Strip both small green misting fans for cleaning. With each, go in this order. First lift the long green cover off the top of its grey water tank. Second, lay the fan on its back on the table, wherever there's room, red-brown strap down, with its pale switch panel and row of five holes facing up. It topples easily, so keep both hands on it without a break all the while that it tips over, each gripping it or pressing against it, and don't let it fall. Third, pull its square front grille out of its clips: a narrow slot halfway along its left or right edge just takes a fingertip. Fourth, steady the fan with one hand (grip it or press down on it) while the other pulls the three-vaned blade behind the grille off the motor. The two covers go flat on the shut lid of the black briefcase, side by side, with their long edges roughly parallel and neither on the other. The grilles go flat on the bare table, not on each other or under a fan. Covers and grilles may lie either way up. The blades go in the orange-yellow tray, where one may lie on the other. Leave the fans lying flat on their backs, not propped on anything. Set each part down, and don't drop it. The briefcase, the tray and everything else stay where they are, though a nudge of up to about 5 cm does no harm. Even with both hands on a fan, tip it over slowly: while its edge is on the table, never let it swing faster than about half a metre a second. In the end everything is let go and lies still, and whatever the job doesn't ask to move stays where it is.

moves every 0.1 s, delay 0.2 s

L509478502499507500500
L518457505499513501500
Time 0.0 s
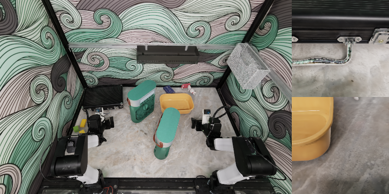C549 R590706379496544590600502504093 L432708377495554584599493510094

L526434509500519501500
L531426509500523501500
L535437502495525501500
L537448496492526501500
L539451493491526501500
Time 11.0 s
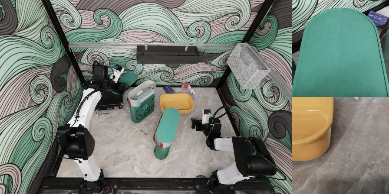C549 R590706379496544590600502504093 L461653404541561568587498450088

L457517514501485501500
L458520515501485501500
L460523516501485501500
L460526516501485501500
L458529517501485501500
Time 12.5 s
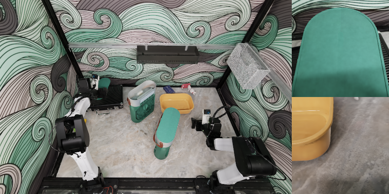C549 R590706379496544590600502504093 L420680417505560580600500494088

L469533508499487500500
L475531506499489500500
L480529504499491501500
L482531503499491500500
L482534502498492500500
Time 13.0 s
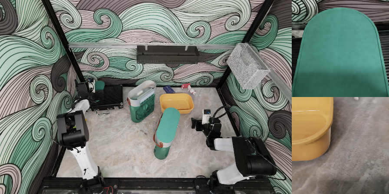C549 R590706379496544590600502504093 L411690420496559581600500505088

L483531501498492500500
L484527501498493500500
L486523500498493500500
L486522500498494500500
L488524499498494500500
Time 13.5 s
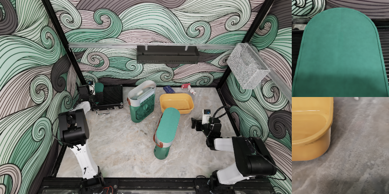C549 R590706379496544590600502504093 L409696420492559580600501509088

L489526498497495499500
L490526498497495499500
L490522498497495499500
L491519498497496500500
L491517498497496500500
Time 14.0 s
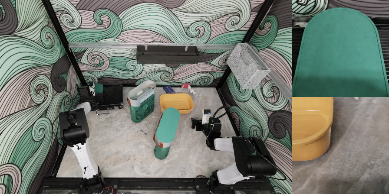C549 R590706379496544590600502504093 L408699421492558581599500510088

L491517498497496500500
L491518498497496500500
L491518497497496500500
L492516497497496499500
L495510497498497499500
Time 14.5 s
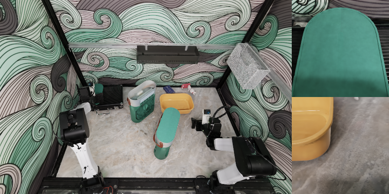C549 R590706379496544590600502504093 L407701421491559580599501511088

L497503499
L499502499
L500502500
L500502499
L500502499
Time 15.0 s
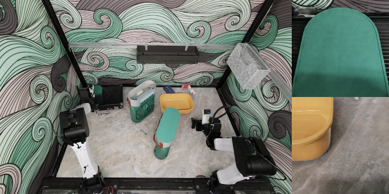C549 R590706379496544590600502504093 L406703420489560580599500514088

L500502499
L500502499
L501502499
L500502499
L500502499
L501502499
L500502499499500500514
L500502499499500500506
L500502500499500500505
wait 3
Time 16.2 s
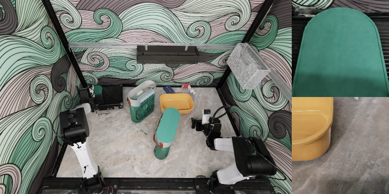C549 R590706379496544590600502504093 L406703420489560579599500514093

L501491500
L501481500
L512464492499501500500
L523447485499503500500
L532440478501504500500
L537438476503505501500
L540449474503505501500
L529469480501503500500
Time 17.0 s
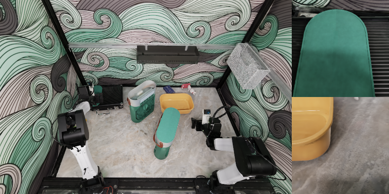C549 R590706379496544590600502504093 L411691415490562578599500512093

L527476478500503500500
L528476475501503500500
L534470469502504500500
L529467478504504500500
L528465479505504500500
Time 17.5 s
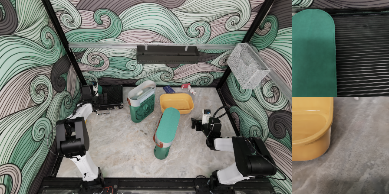C549 R590706379496544590600502504093 L422687406494565576600500507093

L528470476504503500500
L533473469502504500500
L528474477503503500500
L527472477503504500500
L527474474503503500500
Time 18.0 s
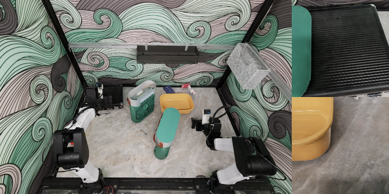C549 R590706379496544590600502504093 L433680397499564577600500501093

L532475468502504500500
L526476475503504500500
L525474476503504500500
L526476474502504500500
L532476468501504500500
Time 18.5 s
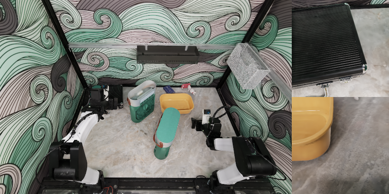C549 R590706379496544590600502504093 L443674390503563577600501495093

L527478474502504499500
L524478475502503499500
L525480474502503499500
L531478469501503499500
L525479475502503499500
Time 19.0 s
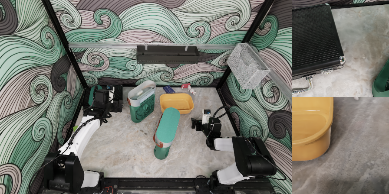C549 R590706379496544590600502504093 L453670381507564577599501490093

L523479475502502499500
L524478475503501499500
L530474472503502499500
L524473477504502499500
L521471479505500498500
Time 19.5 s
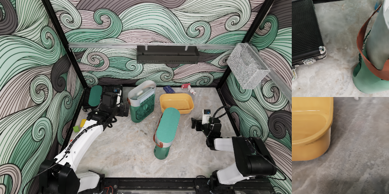C549 R590706379496544590600502504093 L466667372513565575598501483093

L523470479505500498500
L530467475506501498500
L522468481506501497500
L520469481506499497500
L521469481505499497500
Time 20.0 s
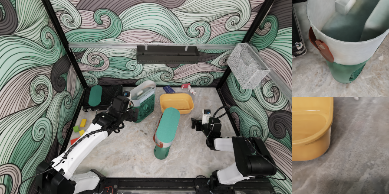C549 R590706379496544590600502504093 L479663364517566574597502476093

L530468476505500497500
L522472482504500497500
L520477485503499498500
L522480484502499499500
L531477480503500498500
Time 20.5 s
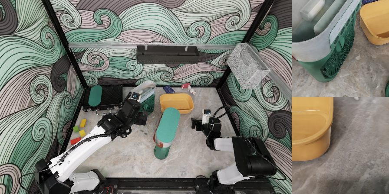C549 R590706379496544590600502504093 L489657358520564575597501474093

L524479483503500498500
L520480485503498498500
L522480484503498498500
L530478481503499498500
L522481483503500497500
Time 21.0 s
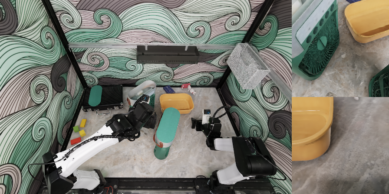C549 R590706379496544590600502504093 L501654352521564574596502471093

L520483484503499498500
L521484482503499498500
L527482481504499498500
L522484482503500498500
L515487487503498498500
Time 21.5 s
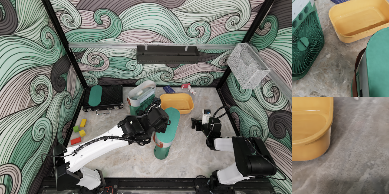C549 R590706379496544590600502504093 L515652344525563573594502467093

L511488489503498498500
L511488490503498498500
L511489489503499498500
L508488490503499497500
L505487492503499497500
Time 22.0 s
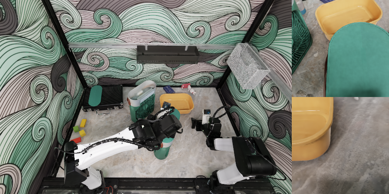C549 R590706379496544590600502504093 L523653340525563573594502466093

L505487493503499497500
L505487494503499498500
L505487494503499498500
L505488494503500498500
L502487495503499498500
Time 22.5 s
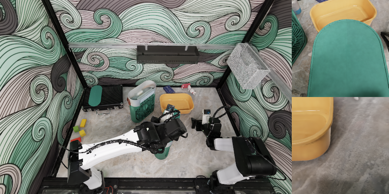C549 R590706379496544590600502504093 L526654338525563574594502466093

L500486496503499497500
L499485497503499497500
L498486498503499497500
L498486498503499498500
L498486497502499498500
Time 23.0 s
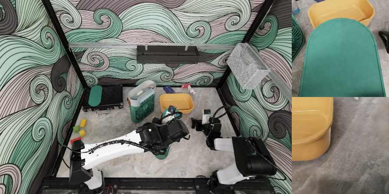C549 R590706379496544590600502504093 L527654337525563574594503466093

L498486498502500498500
L498490499
L497496499
L497496499
L497497499
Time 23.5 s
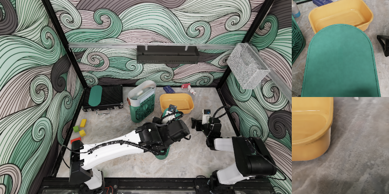C549 R590706379496544590600502504093 L527651337526561575594502466093

L498497499
L498497499
hold
hold
L501502500
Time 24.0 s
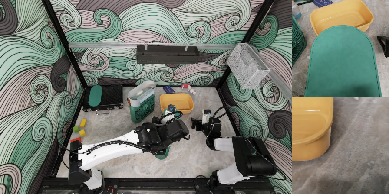C549 R590706379496544590600502504093 L527650337526560575594501466093

L501502500
L501502500
L501502500
L501502500
L501502500
L501502500
L501502500
L501509497
L502514496500499500500
L502514496
L502509498
L501505501502498497500
L501503502502498497500
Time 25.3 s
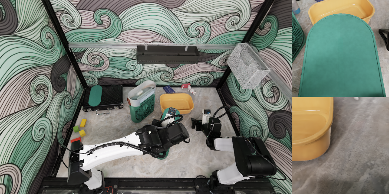C549 R590706379496544590600502504093 L527655335525562574594504465093

L501502502502498496500
L501501502502498496500
L500503501501498496500
L500503501501498496500
L500502501501498496500
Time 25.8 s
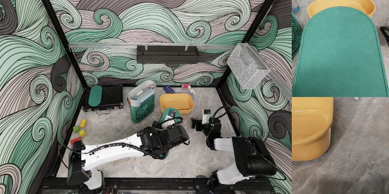C549 R590706379496544590600502504093 L527658335524562575594505465093

L501499501502499495500
L501496501502499495500
L501494501502499496500
L501493501501498496500
L500494501501498496500
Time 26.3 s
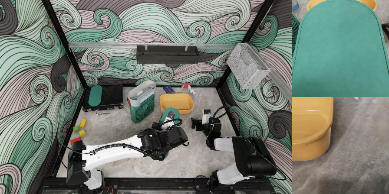C549 R590706379496544590600502504093 L527660335525562575594504465093

L500494501501498497500
L500494501501499497500
L500495501
L500496501
hold
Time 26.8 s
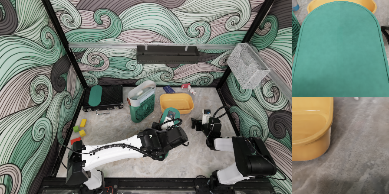C549 R590706379496544590600502504093 L527659335525561575594503466093

hold
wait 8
L500501500500500500495
L500501500500500500495
L500501500500500500492
L500502500500500500492
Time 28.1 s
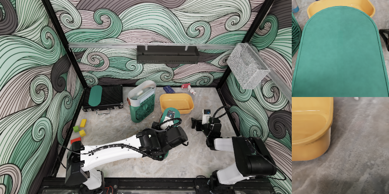C549 R590706379496544590600502504093 L527659335526560576594501466089

L500502500500500501492
L500502500500500500495
L500502500500500501495
L500484500500500501506
L500466499
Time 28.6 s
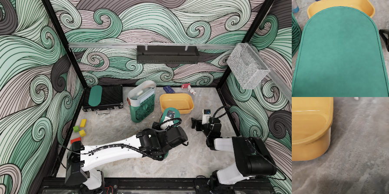C549 R590706379496544590600502504093 L527658335526560576594501467088

L501466500
L500478500
L497500500499500504500
L497508500498500505500
L499506500499500504500
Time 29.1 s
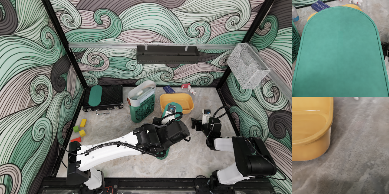C549 R590706379496544590600502504093 L527648335528558576594499467088

L500505499499500503500
L501504500
hold
L501498500
L501496500
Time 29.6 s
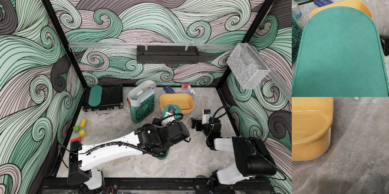C549 R590706379496544590600502504093 L527651335525560576594502467088

L501496500
L501497500
hold
hold
hold
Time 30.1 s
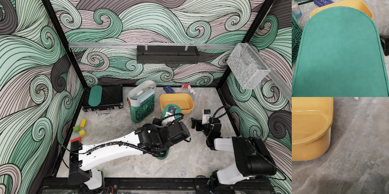C549 R590706379496544590600502504093 L527650335526560576594502467088

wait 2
L490495511500498500500
L480492521500497499500
L472489528499496499500
L465489531499496499500
L463489527500498498500
L464493525500499499500
L464498524500500499500
L466499524500500499500
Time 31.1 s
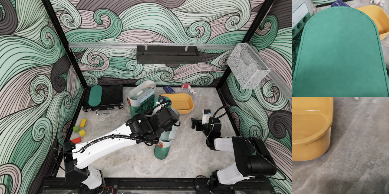C549 R590706379496544590600502504093 L514647348519561577597501476088

L467500524500500499500
L467498523501500498500
L467498523501500497500
L467498522501500497500
L468498523502500497500
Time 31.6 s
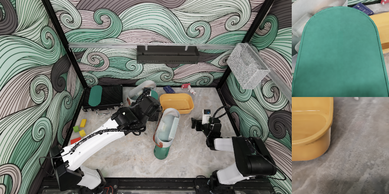C549 R590706379496544590600502504093 L498648359513561578598501483088

L469497523502500497500
L470498524502500497500
L470497525502501497500
L471497526503501497500
L472497526503501497500
